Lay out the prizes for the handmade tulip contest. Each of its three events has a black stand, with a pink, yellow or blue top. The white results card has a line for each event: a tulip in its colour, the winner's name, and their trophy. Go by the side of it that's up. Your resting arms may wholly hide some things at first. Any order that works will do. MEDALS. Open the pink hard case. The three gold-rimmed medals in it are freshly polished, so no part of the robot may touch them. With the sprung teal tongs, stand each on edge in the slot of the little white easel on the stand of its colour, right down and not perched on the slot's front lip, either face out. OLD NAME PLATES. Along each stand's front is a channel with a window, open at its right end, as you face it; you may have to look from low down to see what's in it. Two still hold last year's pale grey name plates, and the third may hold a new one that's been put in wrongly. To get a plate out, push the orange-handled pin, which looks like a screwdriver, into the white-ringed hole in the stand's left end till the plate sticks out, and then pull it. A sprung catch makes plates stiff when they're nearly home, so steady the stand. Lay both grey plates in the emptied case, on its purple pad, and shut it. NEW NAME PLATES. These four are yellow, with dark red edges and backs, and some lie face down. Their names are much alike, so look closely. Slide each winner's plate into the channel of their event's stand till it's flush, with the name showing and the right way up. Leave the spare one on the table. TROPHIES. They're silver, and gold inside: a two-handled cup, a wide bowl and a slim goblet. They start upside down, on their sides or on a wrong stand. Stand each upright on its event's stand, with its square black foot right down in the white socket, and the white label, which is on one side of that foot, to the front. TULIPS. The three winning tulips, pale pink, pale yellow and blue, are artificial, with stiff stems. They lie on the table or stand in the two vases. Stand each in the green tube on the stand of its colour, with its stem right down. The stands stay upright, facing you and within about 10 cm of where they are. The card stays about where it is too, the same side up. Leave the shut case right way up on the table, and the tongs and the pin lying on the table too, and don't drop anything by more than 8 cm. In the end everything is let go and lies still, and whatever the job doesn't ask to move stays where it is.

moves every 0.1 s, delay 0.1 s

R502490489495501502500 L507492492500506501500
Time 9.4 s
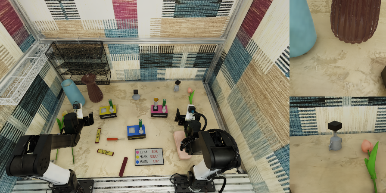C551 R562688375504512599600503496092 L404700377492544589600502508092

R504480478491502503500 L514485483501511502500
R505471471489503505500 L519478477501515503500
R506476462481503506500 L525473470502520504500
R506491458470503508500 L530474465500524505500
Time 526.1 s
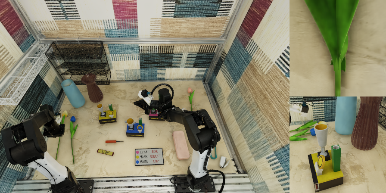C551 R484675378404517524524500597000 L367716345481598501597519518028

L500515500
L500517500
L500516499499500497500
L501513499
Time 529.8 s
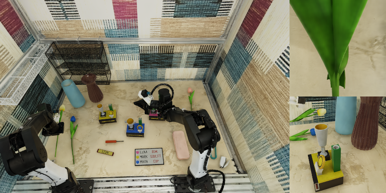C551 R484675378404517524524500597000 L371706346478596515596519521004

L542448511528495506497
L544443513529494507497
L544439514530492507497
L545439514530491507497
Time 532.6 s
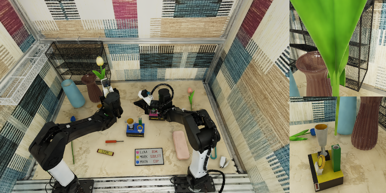C551 R484675378404517524524500597000 L444650390452502588588503548004

L496497498505498497497
L496497498505498497497
L495494497505498497497
L495491496504499497497
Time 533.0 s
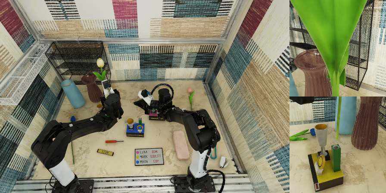C551 R484675378404517524524500597000 L444653390452501588588502548004

L495489496504499497497
L496489496504499497497
L496488496504499497497
L496488496504499497497
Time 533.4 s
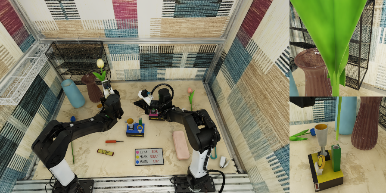C551 R484675378404517524524500597000 L444653390452501588588502548004

L496488496504499497497
L496489496503499498497
L496490497503499498497
L497491497
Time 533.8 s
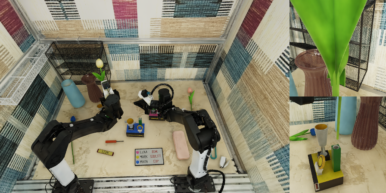C551 R484675378404517524524500597000 L443652390452500588588500548004

L498495499
hold
hold
hold
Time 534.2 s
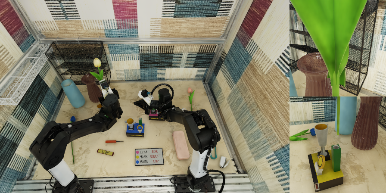C551 R484675378404517524524500597000 L443650389451499587587498549004

R491498507500495494500 L501506499
R482497514499490488500 L502510497
R484497511499490489500 L502510498
R483504503497488487500 L503511498
R485515495493487486500 L504511499
